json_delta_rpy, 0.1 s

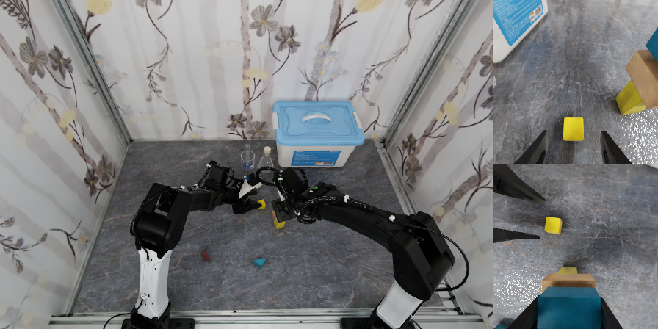R 336 -64 117, 44 14 -89, 34 -94 3, 50. L 409 24 59, 19 -84 -51, -97 -23 1, 52. Camera -124 61 905, 63 0 -77, 0 -100 0

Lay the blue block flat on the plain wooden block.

{"right": {"position": {"x": 0.2, "y": -0.4, "z": 0.0}, "rotation": {"roll": 0.0, "pitch": -0.1, "yaw": 0.1}, "grip": 0.46}, "left": {"grip": 0.54}}
